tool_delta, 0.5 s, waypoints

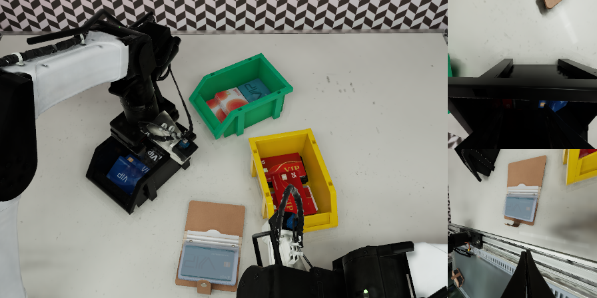R 38 623 187, -43 84 34, 90 43 8, 0. L -140 657 484, 2 100 4, -64 4 -77, 60. Camera 715, 0 81 58, 100 0 0

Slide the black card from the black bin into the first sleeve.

R499500500500500500500 L502503518497501500501
